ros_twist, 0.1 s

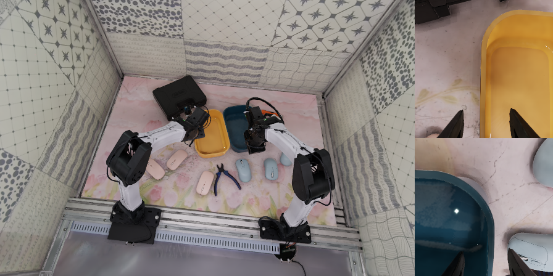R 338 -151 78, 14 5 -99, -95 -29 -15, 48. L 382 113 77, 48 1 -88, 27 -95 14, 50. Camera -117 20 983, 47 3 -88, 10 -99 2

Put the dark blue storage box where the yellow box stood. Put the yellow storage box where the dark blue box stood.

right_twist: {linear: {x: 0.001, y: 0.001, z: -0.050}, angular: {x: 0.00, y: 0.00, z: 0.00}}
right_gripper: {position: 0.047}
left_twist: {linear: {x: 0.002, y: 0.001, z: -0.052}, angular: {x: 0.00, y: 0.00, z: 0.00}}
left_gripper: {position: 0.049}
